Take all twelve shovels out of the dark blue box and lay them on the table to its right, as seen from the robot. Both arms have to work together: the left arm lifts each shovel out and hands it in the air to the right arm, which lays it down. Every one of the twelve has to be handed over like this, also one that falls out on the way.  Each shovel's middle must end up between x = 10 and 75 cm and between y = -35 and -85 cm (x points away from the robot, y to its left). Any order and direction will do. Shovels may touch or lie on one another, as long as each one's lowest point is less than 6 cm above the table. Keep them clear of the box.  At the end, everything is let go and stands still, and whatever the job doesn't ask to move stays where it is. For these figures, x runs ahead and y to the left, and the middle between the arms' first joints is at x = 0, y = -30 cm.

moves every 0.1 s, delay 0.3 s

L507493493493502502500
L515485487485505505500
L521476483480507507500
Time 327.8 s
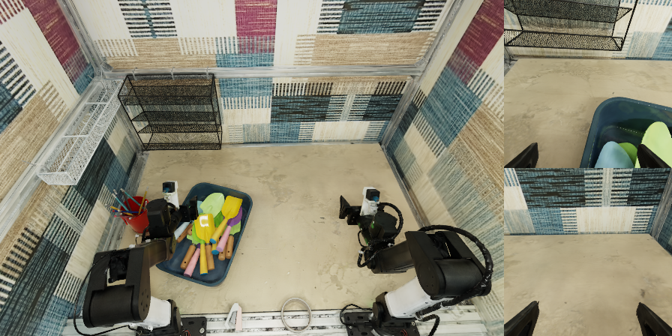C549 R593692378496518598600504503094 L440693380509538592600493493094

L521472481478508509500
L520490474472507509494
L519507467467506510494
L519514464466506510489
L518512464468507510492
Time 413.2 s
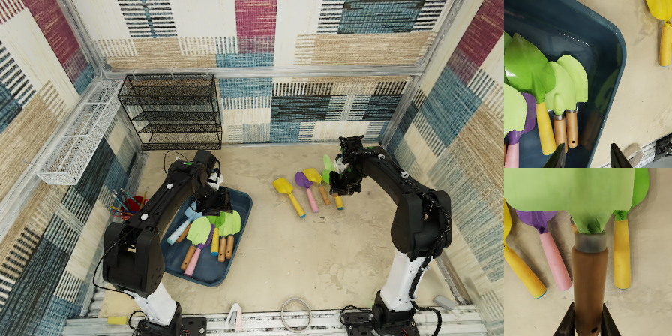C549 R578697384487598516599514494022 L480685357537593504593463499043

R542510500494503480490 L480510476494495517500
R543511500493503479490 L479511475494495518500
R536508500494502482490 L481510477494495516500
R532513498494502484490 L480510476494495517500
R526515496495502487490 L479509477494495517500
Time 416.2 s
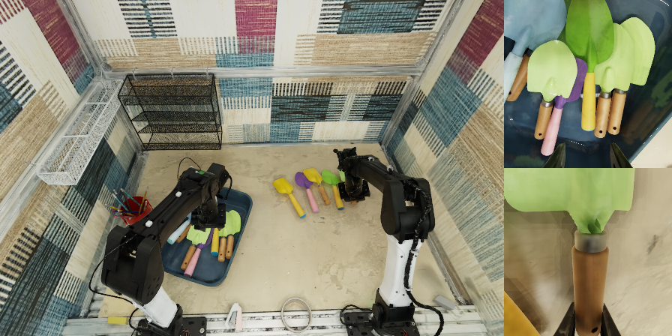C549 R601715387529595507595471492022 L470691346499600498600501506043

R499498503
R499498503
hold
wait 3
R500501499500500500521 L499512509499500500489
R500501499500500500521 L499524517499500500489
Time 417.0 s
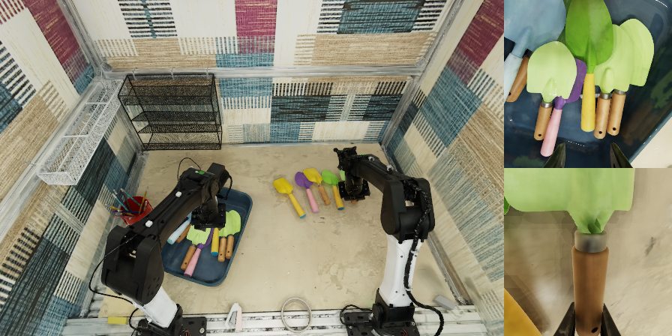C549 R601714388529595507595471491022 L470691346499600498600501506043

R500500499500500500518 L499526518499500500493
R500499499 L498534516
L498536514
R497492499 L499539511
R496487498 L500538510
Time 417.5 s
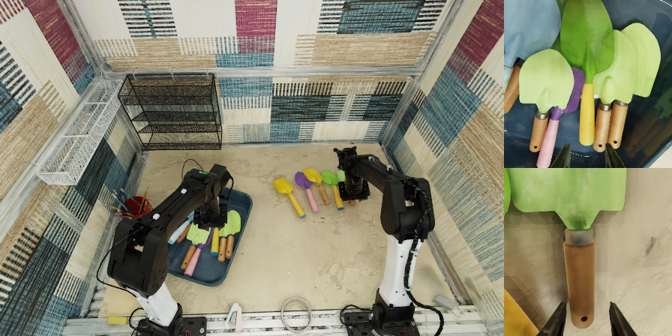C549 R601714388529595507595471491041 L470697349499600497600501506033

R496484498 L500532509
R495481497 L500522510503500498500
R493479496 L500515509503500498500
R492477496 L500511508
R492478496 L500509505
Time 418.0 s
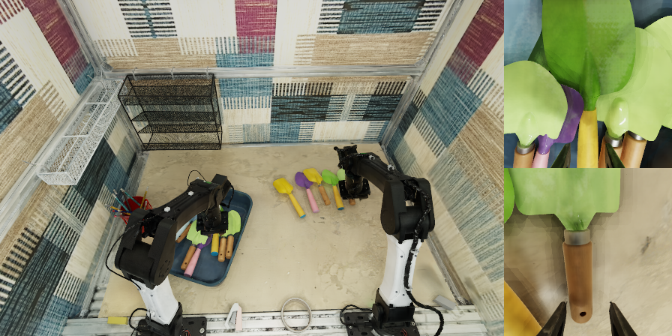C549 R601713388529595507595471490041 L469710350498600496600502505033

R494478495 L499509503
R495478496 L499509502
R495477496 L499509501
R494475497 L498509501
R494476498503499500500 L498509500
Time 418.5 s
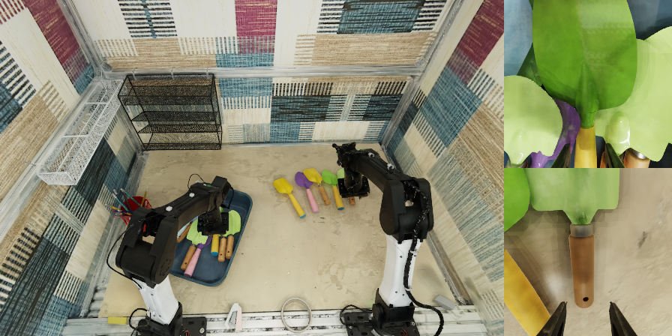C549 R600710387529595505595471491041 L470713352500600499600500505033

R495479498503498500500 L498508499
R496482498503499500500 L498508499
R497484498 L498508499
R497485498 L498508499
R497485498 L498507499
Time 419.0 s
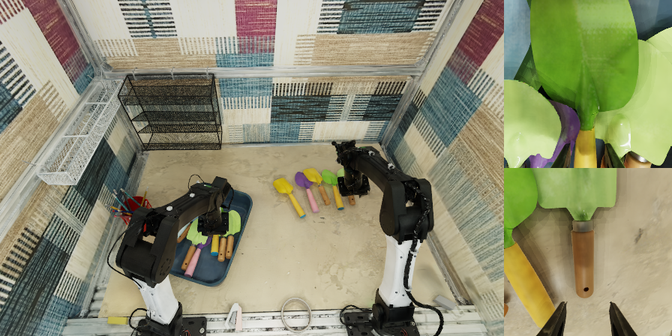C549 R599707387529595505595471491041 L470714352500600500600500505033

R497487499 L499504499
R499492499 L500502499
R500498499 L500502499
R500502499 L500502499
R500503499 L500502499
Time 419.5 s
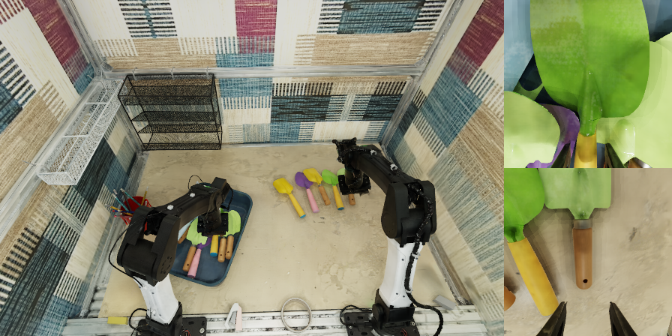C549 R598703387529595508595471491041 L469715352500600499600500505033

R500503500 L499502499
R500503500 L499502499
R500503500 L499502499
R500503500 L499502499
R500503500 L500502499
R500503500 L500502499
R500503500 L500502499
R495491498500499504500 L500501499499500501467
R490478496500499507500 L500500499499500501467
R481474493501498513500 L505500499499500498481
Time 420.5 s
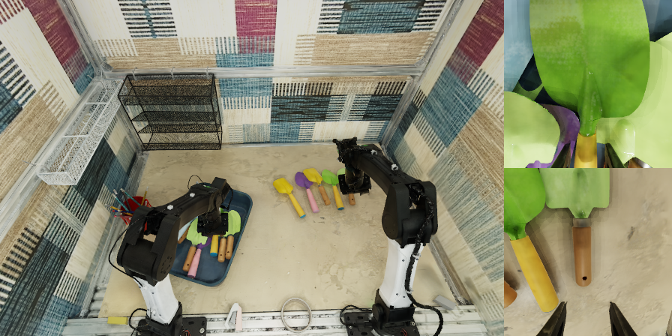C549 R598702387529595508595471491041 L469715352500600499600500505033

R473470491502498518500 L504499500499500499481
R467473488503498523500 L504496500499500499481
R463476486503497525500 L505492500
R460480486503497527506 L505483500
R459484484502497527506 L505473500
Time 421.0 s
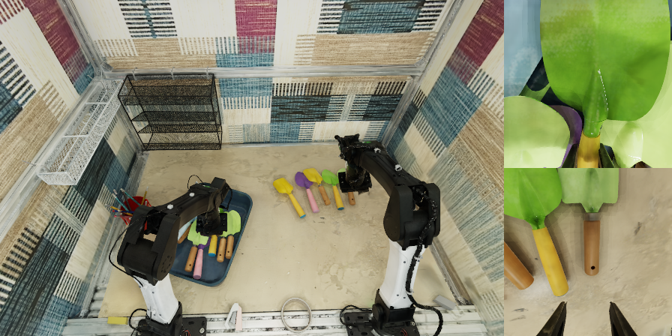C549 R594697385520598508598480491041 L468716352498600498600502505019

R461487485502497525506 L504459500
R464488488503498524500 L504447501
R467487490503498522500 L503439501503500499490
R475488495503498517500 L501449500503500499490
R475487496504498517500 L500446497504500499490
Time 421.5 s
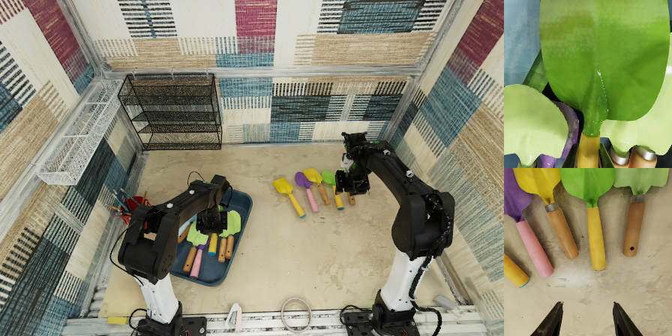C549 R583692380494599510600507493049 L469712352499600495600502505019

R473487495504498518500 L500443496503500499490
R472487493504498519500 L501438497504500498490
R467483492505498522500 L506437501506500494490
R462481491505497525500 L509440500505501490490
R459479490505497527506 L515452503505501484490
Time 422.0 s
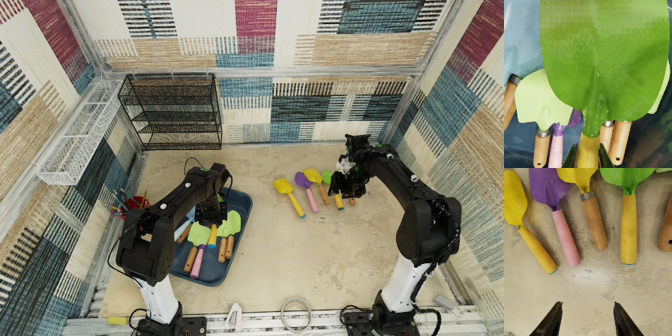C549 R575690377476596511597525494049 L470699353500600494600501505019

R457478490506497529506 L520461506506502479490
R456477490506497530505 L524470508507503476490
R456476490506497530500 L528471512508503474490
R456474492507496530500 L531471517510503472490
R457473492507496530500 L533471519511503470490
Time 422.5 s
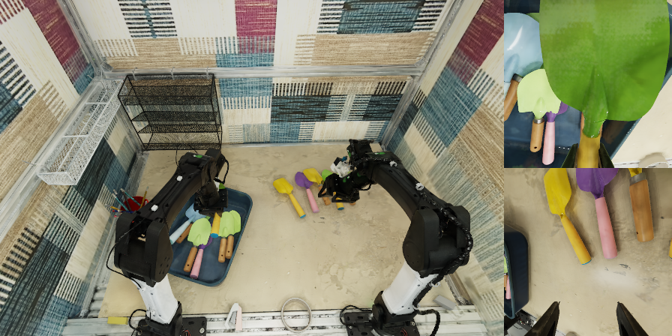C549 R564686372453587513588548495055 L474687356514599495599486505019

R457472492507496531500 L534471520512504470490
R458471492507497531500 L535473519511504470490
R458470492508497531506 L535474519511504470490
R459468492508496531506 L535474520510504469490
R459467494509496531505 L534475521510504469490
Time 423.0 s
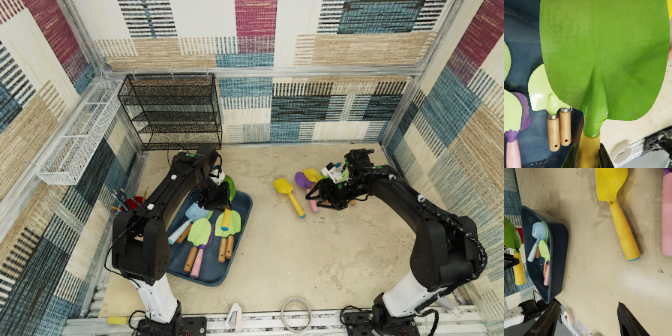C549 R550683367430569515570571498057 L484683361544590499590456504019

R460466495509496531500 L534475521510504469490
R461468498510496531500 L534473521511503469490
R462467500510496531500 L535470521511503468490
R463468504511496532500 L534468522511503468490
R464471507512495531500 L534466522511503467490
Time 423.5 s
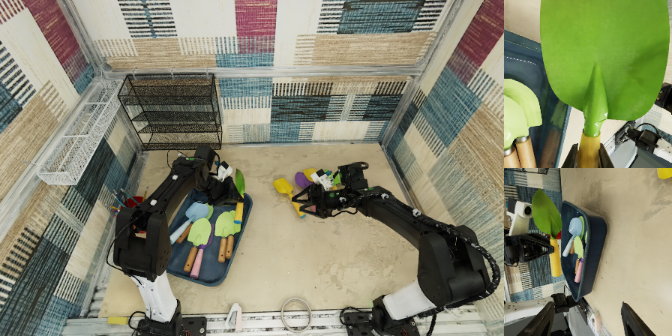C549 R537680362412545516546589499064 L494682367570571502571430499019

R462477508510496524500 L533465522512504467490
R461479507510496516500 L534463521512504467490
R462476506511497511500 L526463516512504475490
R467478508510499508500 L518463511511504482490
R472482511509500506500 L512463505511504488490
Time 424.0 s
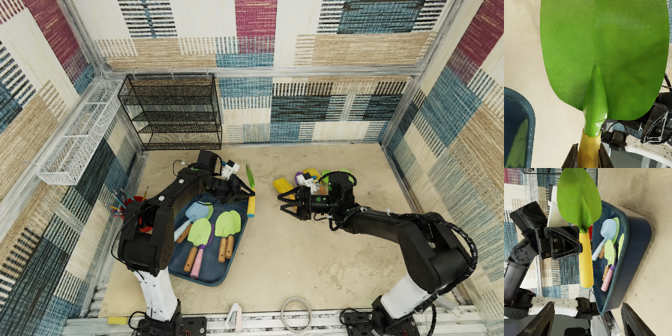C549 R522678363403518516519598501064 L504681374589545505545411498019

R482487509507501504500 L509467502510504492490
R485490508506501503500 L508472500508503494490
R487491507506500503500 L507475499508503495490
R486492507506500503500 L506477499507503496490
R487492505506499503500 L503480499506502497490
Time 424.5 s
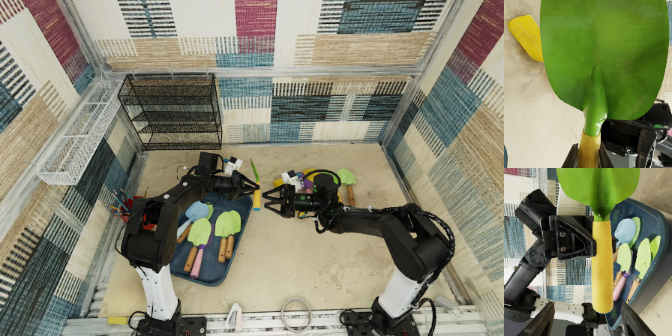C549 R511675364402512514513599505064 L507678377595531507531405494019

R488492504506499503500 L501483499505501498490
R488491505506499503500 L500485500505500499490
R488491505506499503500 L500488501504500500490
R489492504506499503500 L500494501
R492492503506499503500
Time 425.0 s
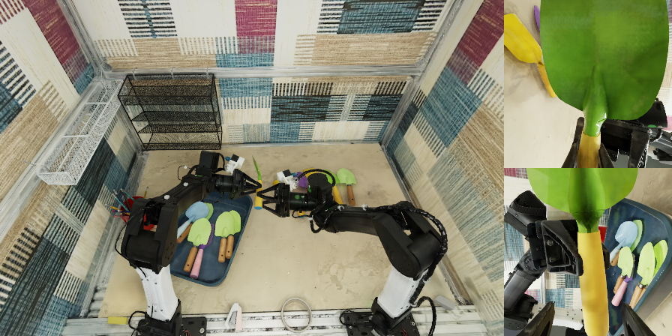C549 R507676365402513515513599505064 L509675377596527505527404490019

R495492503506499503500 L500503500
R497491503506499503500 L500504499
R497490503506499503500 L500504500
R497490503506499503500 L500503500
R497490502506499503500 L500503501
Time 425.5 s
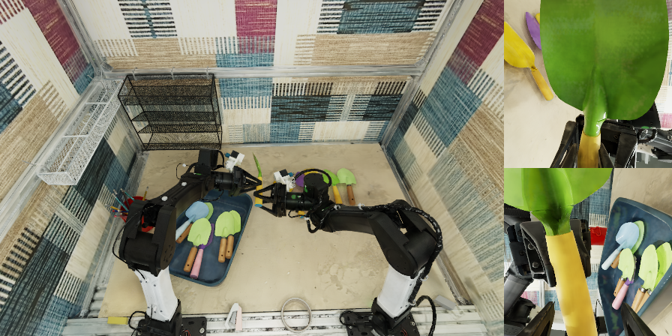C549 R504676366402513516514599505064 L509671377596526506526404487019

R497492502505499503500 L500502501
R498495501504499502500 L500502501
R499498500 L500502502
L500502502
L500502502
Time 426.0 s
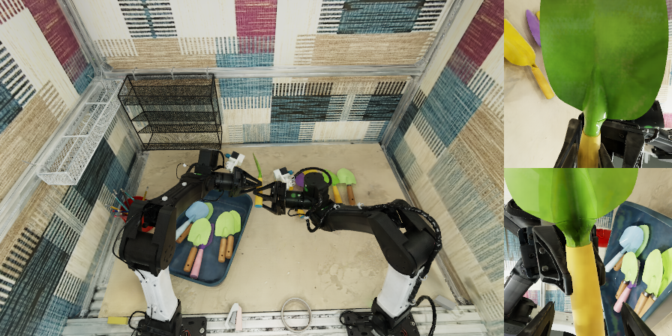C549 R504674367402510516512599508064 L509672377596526505527405487019

L500502501
L499502501
L500502501
L500502501
hold
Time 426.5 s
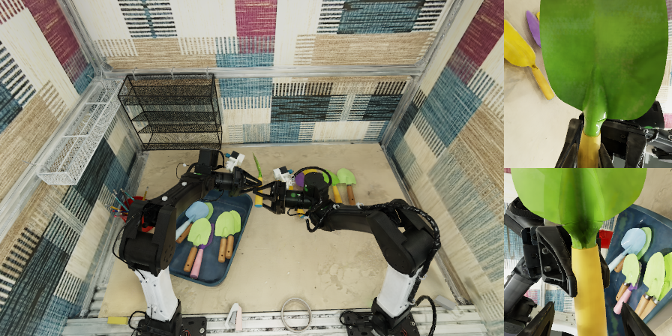C549 R504674367402509516511599510064 L509672377596527506527405487019

R500500499499499500460
R500500499499499500460
R500501499499500500460
R500498500500500501474 L499503500
R500498500499500501476 L500503500
R500498500499500501476 L500502501
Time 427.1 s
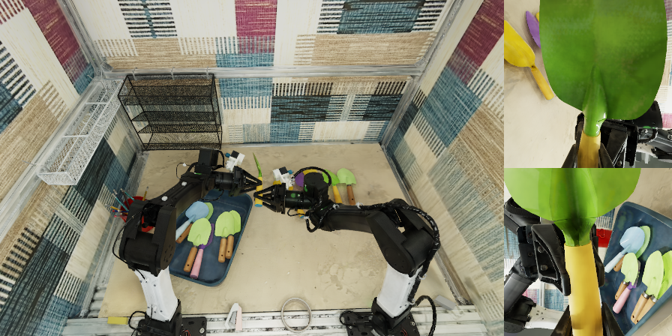C549 R504674367402510516511599511025 L509671377596526506527405487019

R500498500499500501477 L500502501
L500502501501500500526
L500502501501500500526
L500502500501500500521
L500503499
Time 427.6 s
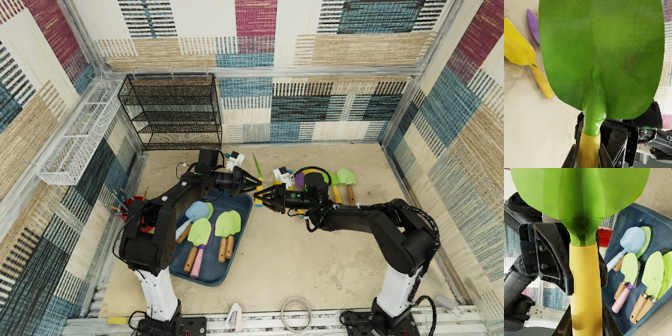C549 R504674366402509515511599511024 L509672377596527506527404488020

L500503499
L500503498497500500500
R515500499502501497490 L488501497497500501500
R530501498502501496490 L477499495497500501500
R529501498501501496490 L480498495497500501500
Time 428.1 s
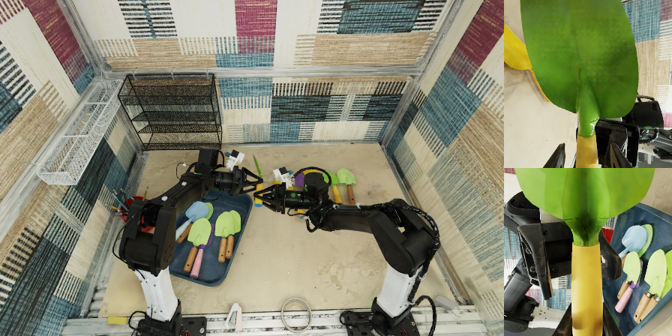C549 R504674366402509515510599508023 L509671378596526506527405485043

R536501500500502491490 L478495492498500503500
R538503501500501487490 L481491488499501505500
R533505498499500487490 L485489487499502504500
R537508500498501484490 L484490485500501508500
R539511502497501481490 L485493482500500511500
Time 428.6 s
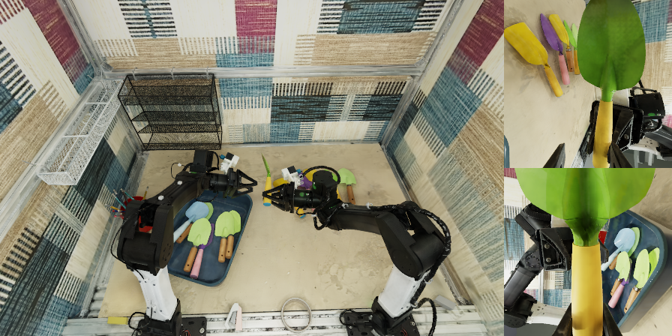C549 R512675368402514517515598509023 L504674377595530506531406488043

R534510500497501482490 L487492483500500511500
R539510499497501480490 L486493481500499512500
R542514498497501478490 L486495481500499514500
R537513497497502480490 L487495482500499513500
R541513497496502479490 L487497481499499514500
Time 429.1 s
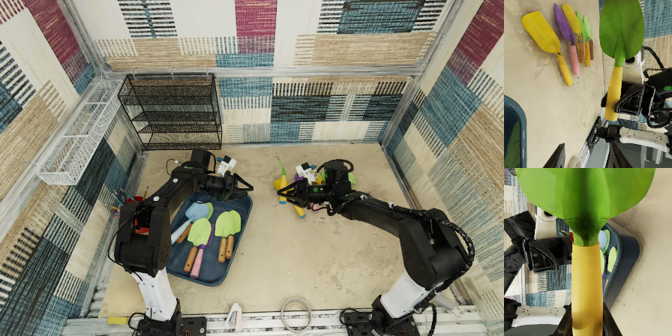C549 R525677371407532520534594507023 L500676372592540504540409489043

R544515496496502477490 L487498480499499515500
R539511496496502480490 L488496482499499513500
R543513497496502479490 L488496480499500514500
R545518495494502477490 L489497478499500516500
R539516495494502480490 L490497480499500514500
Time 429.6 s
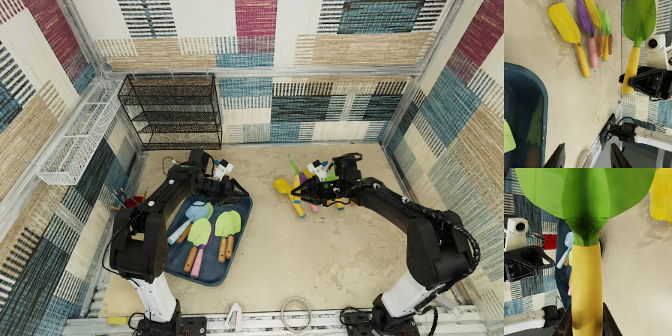C549 R538681374418552522554584505023 L496678368584555505555417491043

R543519497493503478490 L489496479499500514500
R545523495492503477490 L487498478499499515500
R541520495492502479490 L488498480499499514500
R544520495492503478490 L488499478498499515500
R546519495492503477490 L486503476497499516500
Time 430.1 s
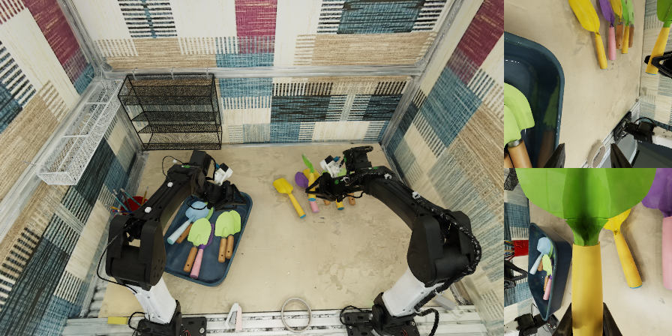C549 R552684377432569525572569502023 L493680363573568504568427491043

R541516495492503480490 L486503478497498514500
R545517495492503479490 L485504476496498515500
R547517495492503477490 L484505474496498516500
R541515494492503480490 L486505475495498515500
R544515494492503479490 L484506474495497516500
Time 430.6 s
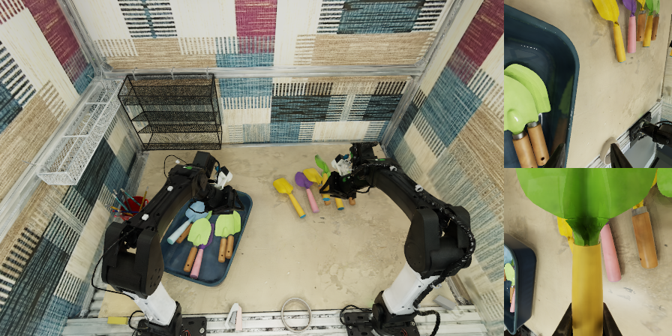C549 R566689380452584526586550497023 L490682358561579504579440490043

R548516494492504477490 L483506473495496517500
R543514494492504480490 L484505475495496515500
R546514494492504479490 L483505474495497516500
R549514495492504477490 L481506474496496517500
R543512494492504480490 L482505475496496515500
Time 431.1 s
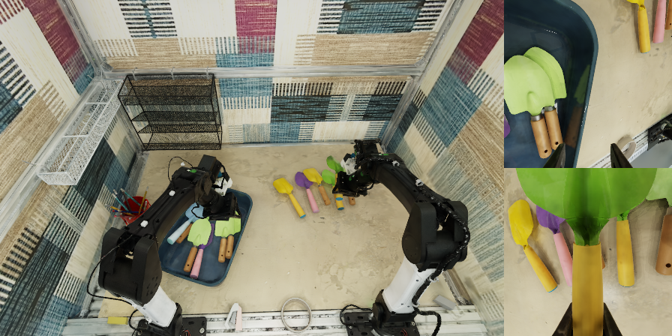C549 R580693383474593525596529493023 L488685352546589503588454490043

R546512494492504479490 L481505474496496516500
R549512494492505477490 L480505475496496517500
R544510493492504480490 L482504476496496515500
R547512494492505478490 L481505474495496517500
R548512495493505477490 L479505474496496518500
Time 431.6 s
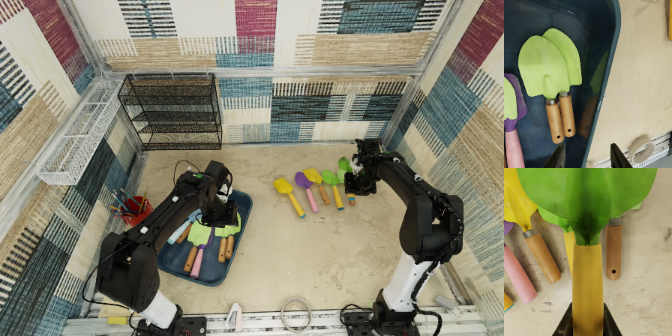C549 R593698386496597523599507488023 L485687347531595502595469490043

R542510495493504480490 L480504476496496516500
R537514495494504483490 L479504475496496517500
R532515495495504486490 L478503475497495517500
R528516494495503487490 L479502475497496516500
R522519491495503490490 L480500480497496512500
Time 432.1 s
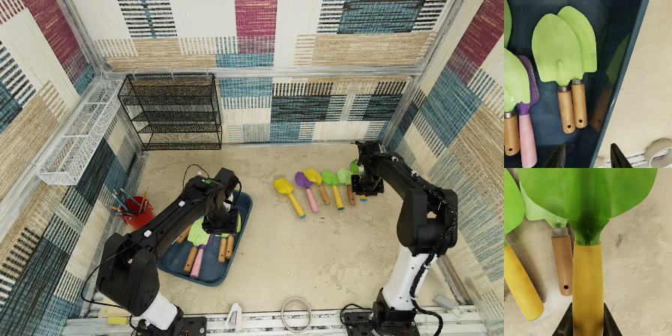C549 R606703387518596519598484485023 L483690342515599500598485491043

R516521487494503493490 L482498486498496509500
R512521485493502495490 L484497488498496506500
R511518485493502496490 L486496488498496505500
R511516485494502496490 L487496488497497505500
R510516484494503496490 L488496488498497504500
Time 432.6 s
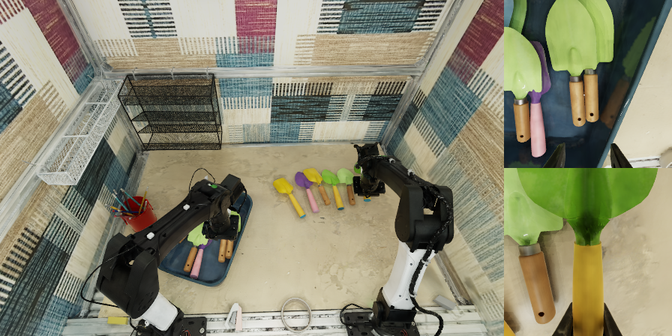C549 R612708390528594520596476483023 L480692338504600500600496492043

R510517483493503497490 L490497489498498504500
R510516484493503497490 L493498492498498503500
R510513484493503497490 L496500496
R510511483493503497490
R510508483493503497490
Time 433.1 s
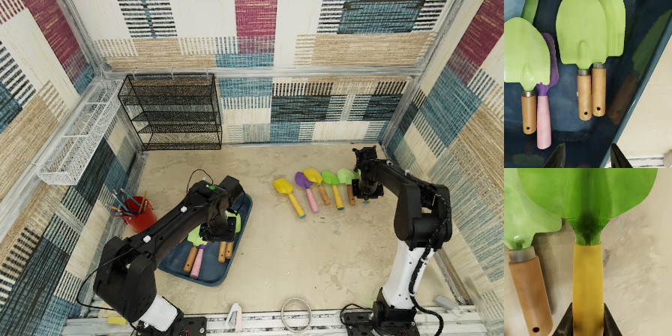C549 R612711390528594521595475484023 L477691336500600499600499494043

R510508482493503497490
R510508481493503497490
R509508481492503497490
R508507484493502497490
R505504489495501498490
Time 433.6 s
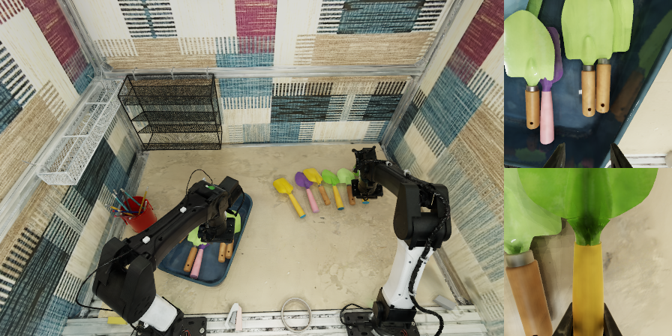C549 R612713390528594521595475483023 L476691335499600498600501495043

R502502492497501499490
R501502495
R500501497
hold
hold
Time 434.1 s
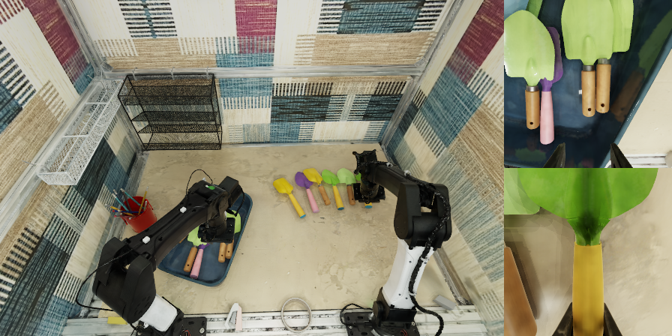C549 R615714386531594515594471483023 L476691335499600498600501495043

hold
R500499501500500500519 L496504504500500491500
R500499501500500500519 L491508507500500483500
R499498501500500500517 L487511508499500476493
R499497501 L488508510501501472493
R496490500 L494504511503503469492
R494482499 L497504511504504467500
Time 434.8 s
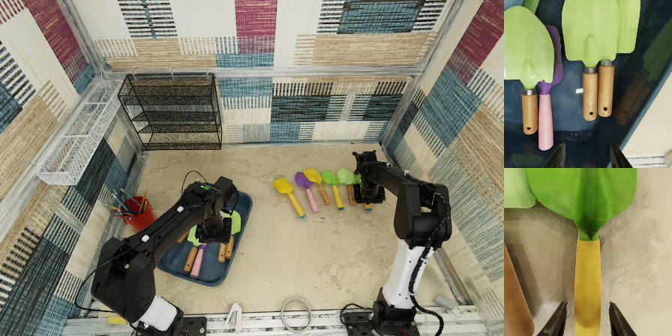C549 R615714386532594514594471483041 L473694336505600495600495498042

R489468498 L499503511505504468494
R487455498 L500503511505504468500
R486456500504499500500 L504501508505505475500
R489464501504499500500 L512510506504505480500
R493476500503499500500 L519515504504505484500
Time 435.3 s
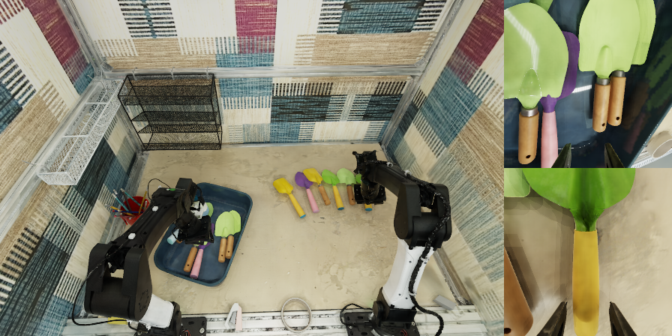C549 R614713384532594511594471482041 L466699339537593495593464504031

R496485501 L518514503503503487500
R496486502 L517513504503502490500
R496486504503499500500 L517509505504501493500
R496486504503499500500 L517509504503501494500
R496487505504499500500 L515508503502500495500
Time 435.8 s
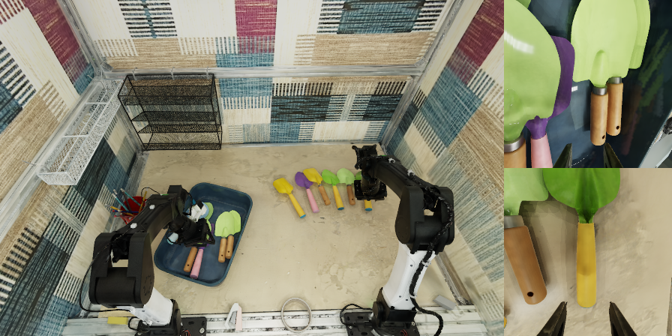C549 R612706383532594511594471482041 L467705340552585494585448502030

R496489504503499500500 L512507503501499495500
R498493502 L511505502501499495500
R500497501 L511505502501499495500
L511505501500499495500
L511505501500499496500
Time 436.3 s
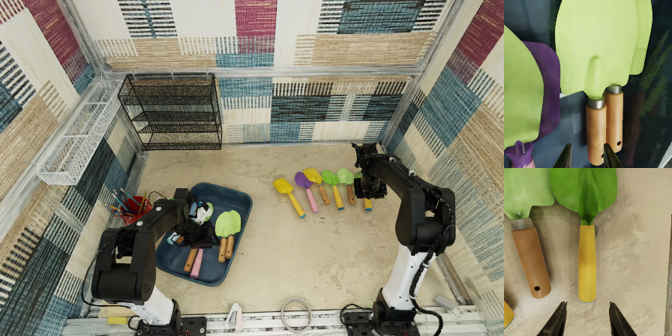C549 R611703384532594514594471482041 L471709341554584496584446499030

L509502501500499496500
L507500500500500496500
L505499500500500496500
L505499499500500496500
L505498499500500496500
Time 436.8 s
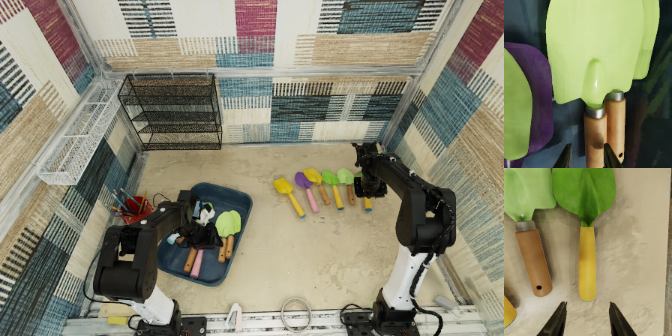C549 R611702384532594514594471482041 L473712341554584496584446499030

L505498499500500496500
L504498499500500496500
L503498499
L502499499
hold
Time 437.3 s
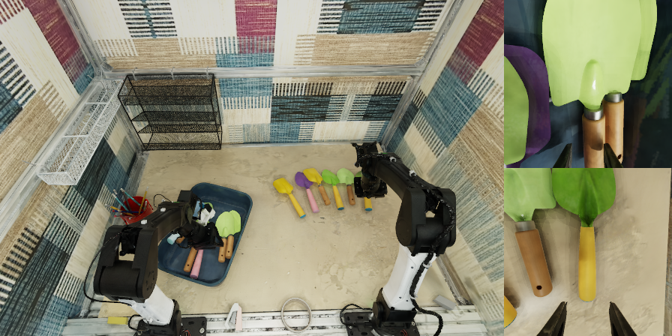C549 R611702384532594514594471482041 L474712341555583496583445499030

hold
hold
hold
L501502500
L503504500
